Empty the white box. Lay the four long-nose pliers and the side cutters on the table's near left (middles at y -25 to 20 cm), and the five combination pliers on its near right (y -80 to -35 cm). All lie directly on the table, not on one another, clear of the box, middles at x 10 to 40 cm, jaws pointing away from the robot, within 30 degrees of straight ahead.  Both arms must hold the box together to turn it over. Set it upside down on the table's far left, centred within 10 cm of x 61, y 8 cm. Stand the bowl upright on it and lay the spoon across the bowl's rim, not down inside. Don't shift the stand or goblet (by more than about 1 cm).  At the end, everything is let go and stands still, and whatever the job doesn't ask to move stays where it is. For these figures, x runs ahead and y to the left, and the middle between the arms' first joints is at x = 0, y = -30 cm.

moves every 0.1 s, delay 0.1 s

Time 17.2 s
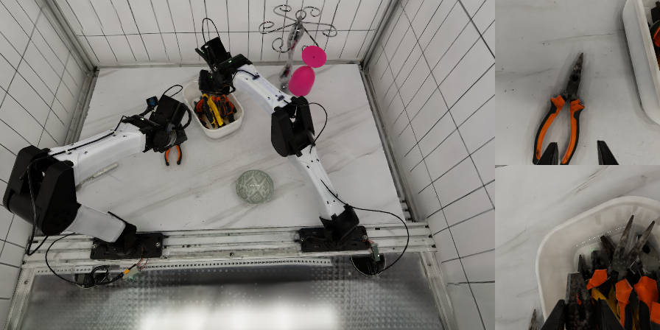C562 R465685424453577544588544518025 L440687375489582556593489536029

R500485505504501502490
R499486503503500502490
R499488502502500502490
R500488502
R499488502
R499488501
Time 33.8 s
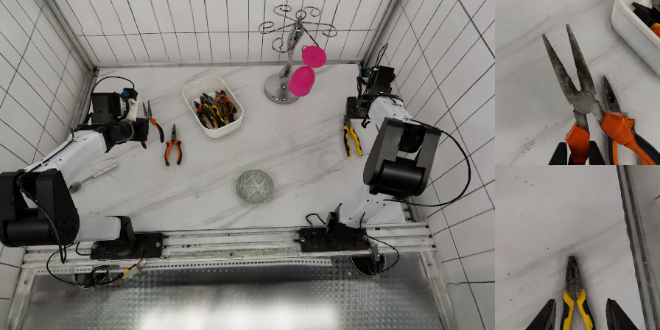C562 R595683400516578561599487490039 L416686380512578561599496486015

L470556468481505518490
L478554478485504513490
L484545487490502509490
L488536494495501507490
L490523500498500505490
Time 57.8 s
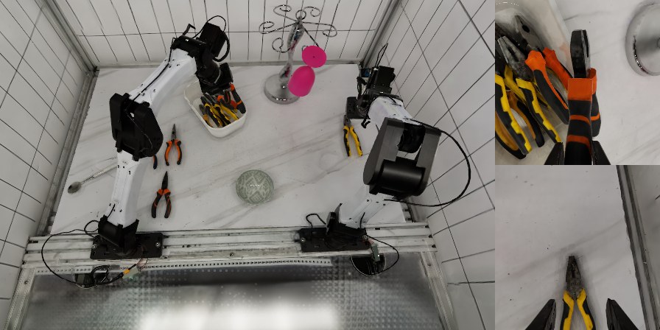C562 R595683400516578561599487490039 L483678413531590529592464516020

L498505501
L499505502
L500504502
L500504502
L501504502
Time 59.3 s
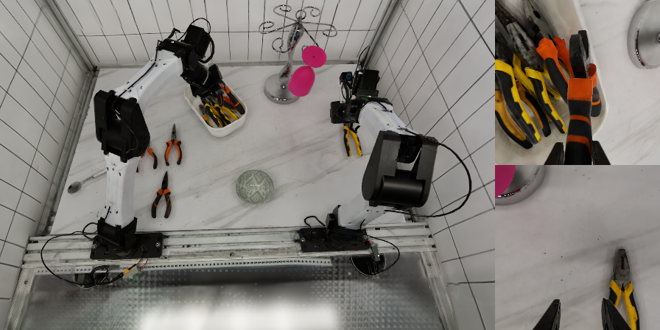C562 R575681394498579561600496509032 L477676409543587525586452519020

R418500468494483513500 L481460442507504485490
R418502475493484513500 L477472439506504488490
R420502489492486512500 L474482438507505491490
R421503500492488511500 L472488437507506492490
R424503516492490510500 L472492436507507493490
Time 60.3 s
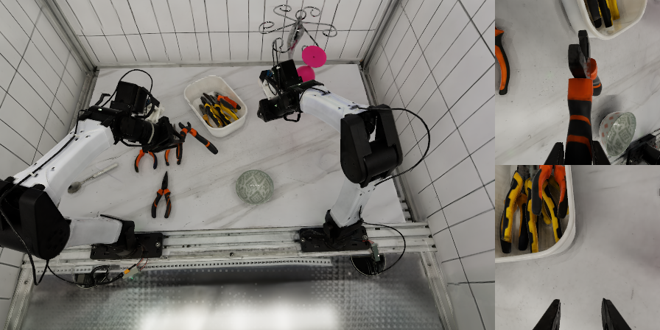C562 R513683399459581541587521545032 L450674357553580528581443511020

R442502539493493505500 L477515432501512496490
R448503533493493504500 L480517434500512497490
R463503520493495503500 L487520446499511496490
R474503511493496502500 L494522456498510496490
R486504499494497501500 L504522473498509495490
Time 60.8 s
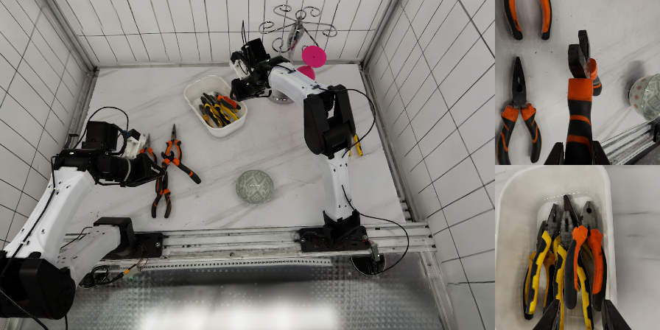C562 R491684417451580535581527551032 L438682336553580527583444505020

R492503495495498500500 L510521486499508494490
R495503492496498500500 L515517500500506493490
R495502494497499500500 L519513511502505493490
R494501496497499501500 L522514516501503494490
R494501496 L524515516499502495490
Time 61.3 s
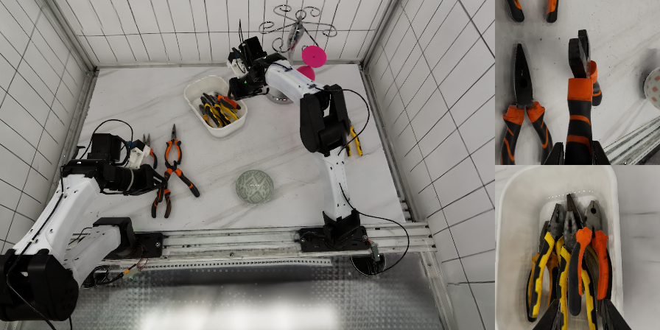C562 R490684417451581532581529551032 L440691335555580524582443500020

R495501497 L525515517499500496490
R497502497 L524514519500499496490
R499501499 L524514518501498497490
L524513516502498497490
L524512514502498497490
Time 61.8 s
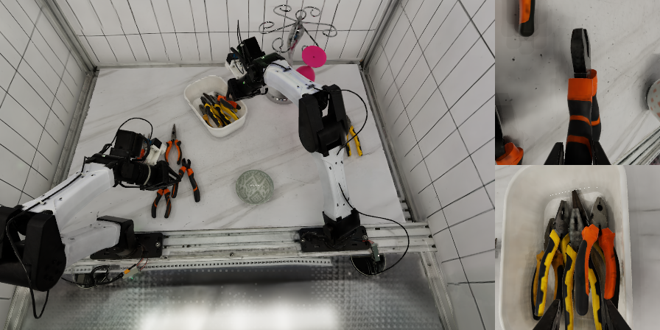C562 R489685416450581530580531551032 L447698340557580520581442500020

L524510512502498497490
L521507510502497497490
L519504508502497497490
L515501507502498497490
L512500505501498497490
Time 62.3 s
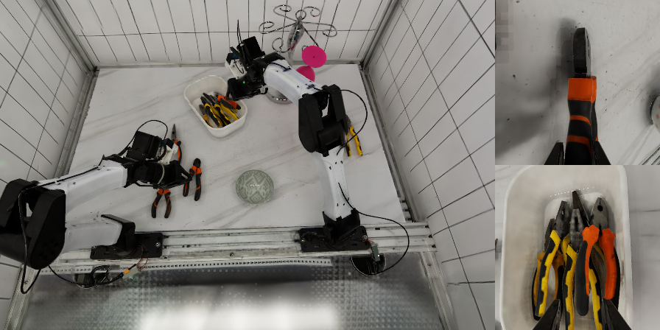C562 R489685416450581530580531551032 L454704343556580521582442500020

L508499503501499497516
L506499501501499498516
L505499499500500498514
L504500497
L503501496
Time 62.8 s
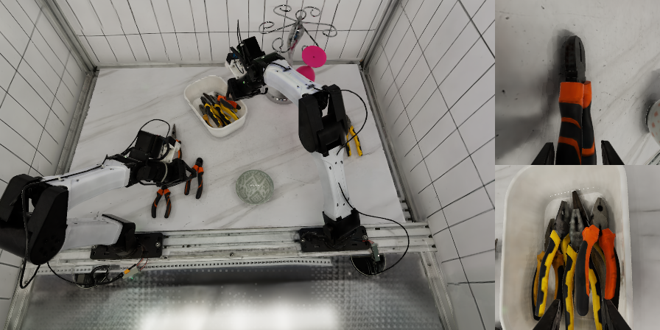C562 R489685416450581530580531551032 L456703346557579524581441499035

L503501495
L503500495
L503500496
L500498496
L499495496
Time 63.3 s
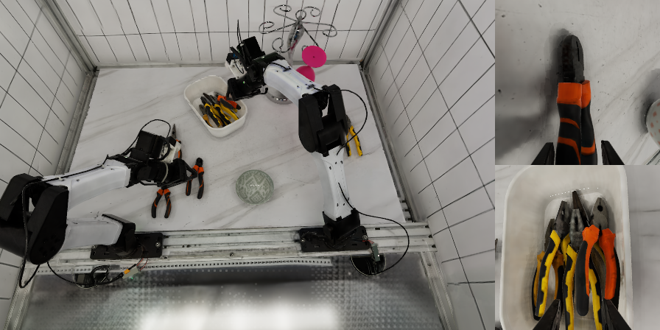C562 R489685416450581530580531551032 L457703345557578524581441500035

L497484495
L495473494
L494457495
L495448497
L493453495
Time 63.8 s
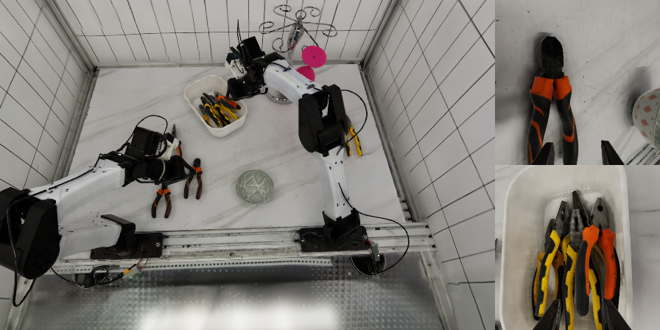C562 R489685416450581530580531551032 L457692346559576525579439498035

L492463491496501502500
L492480488494501502500
L493489489495501502500
L494495492497500502500
L495495495
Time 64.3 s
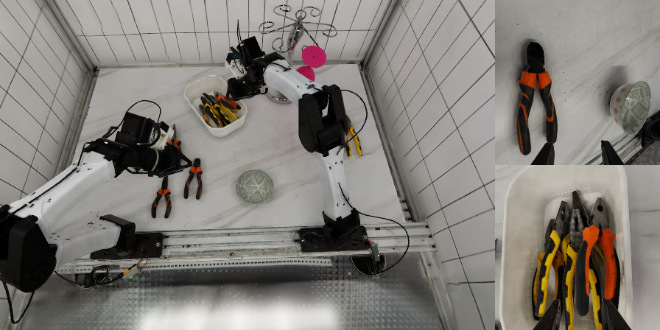C562 R489685416450581530580531551032 L456684344559578523580440500035

L497493498
L497493500
L497494500
L497494500
L498496501
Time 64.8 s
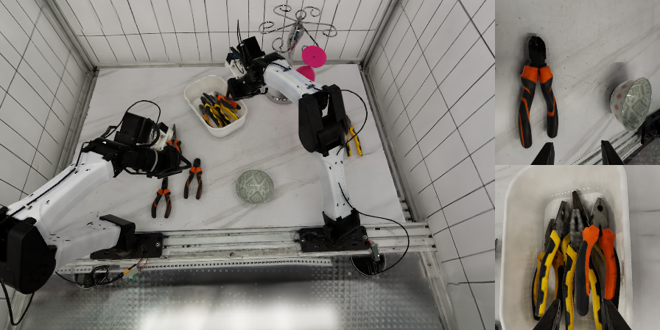C562 R489685416450581530580531551032 L455683343558578522580440500035

L498498501
hold
hold
hold
hold
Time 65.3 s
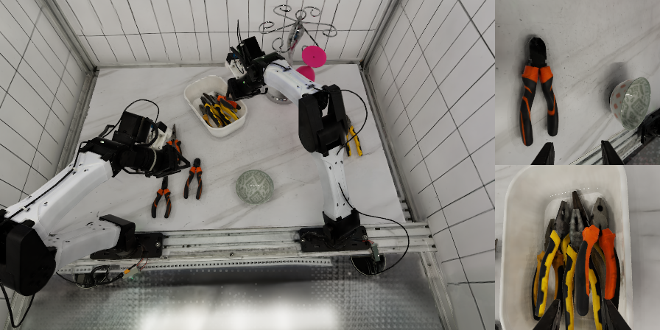C562 R489685416450581530580531551032 L455682343558578523580440500035

R498503502501500499500
R495506504
R490514508503501498500
R484521511504501497500
R481526512503501497500
R480527513503501498500
R484521512503501499500
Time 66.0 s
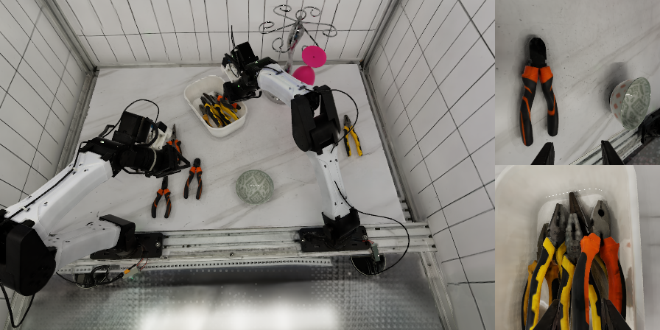C562 R484692419452582531581528552032 L455682343558578523580440500035

R489515510
R492506508
R494501506
R495499504
R496500502
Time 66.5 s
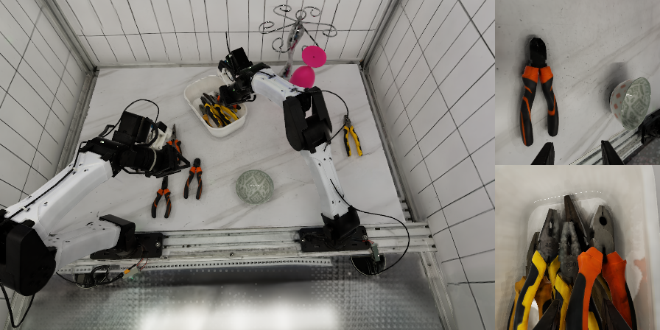C562 R481697422452582533581527552032 L455682343558578523580440500035

R497501500
R497502500
R497502500
R497502499
R497502499
hold
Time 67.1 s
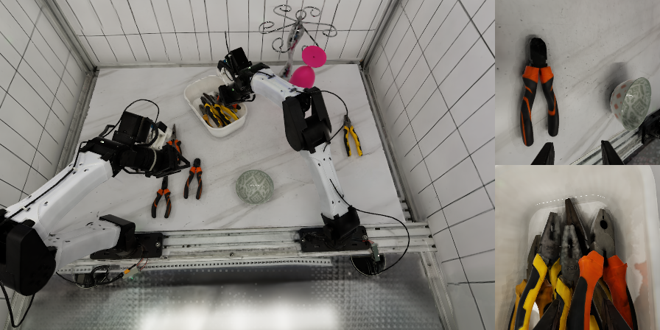C562 R481697422452581533581527552032 L455682343558578523580440500035

hold
hold
R502501500
R501501500
hold
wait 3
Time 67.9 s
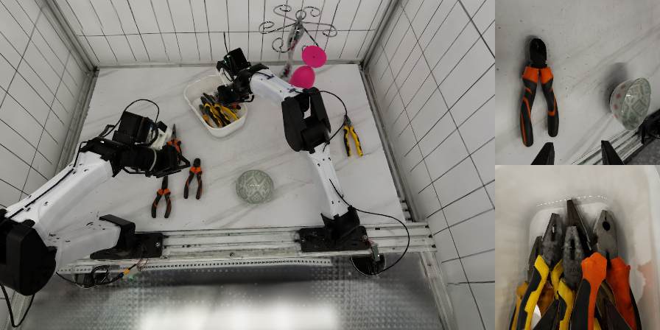C562 R480698422452581534581526552032 L455682344558578523580440500035

hold
R502500500499500500468
R503500500499500500468
R501500500499500501484
R501500500500500500484
R500499499502498498484
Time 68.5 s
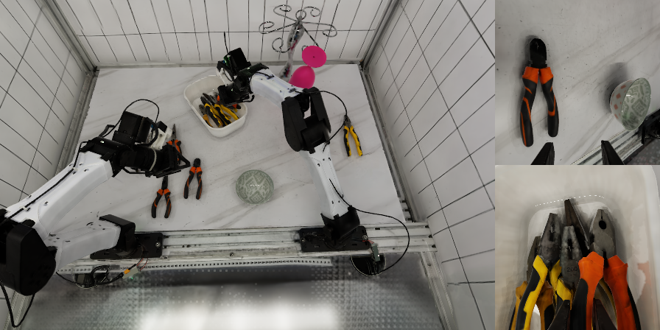C562 R480698422453581534582526551017 L455682344558578523580440500035

R501497500505497496490
R502494501513494489490
R502490501520491484490
R502484501529490481490
R503477502534490481490
R503467504538492487490
R503458507540494493490
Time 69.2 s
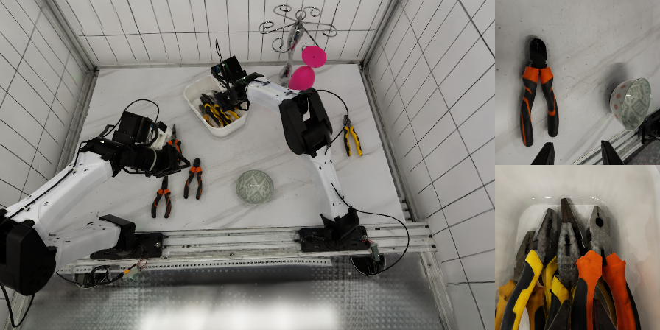C562 R480699421462579549580502560016 L455682344558578523580440500035

R502452508536495498490
R500446511533497502490
R498445514526499503490
R498445515522500505490
R498445515518501505490
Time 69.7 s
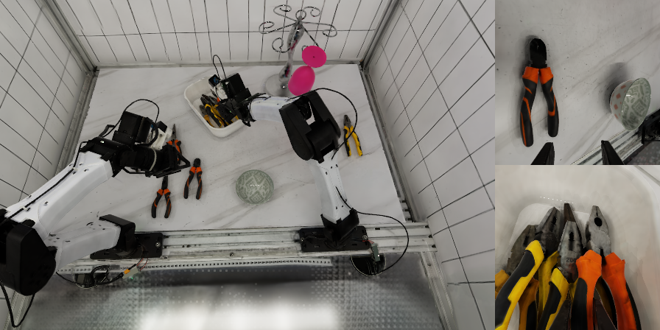C562 R481699419462567563574482564016 L455682344558578523580440500035

R498445515517501506490
R498445515516502506490
R498445515516502506490
R498445515516502506490
R498447515516502506490
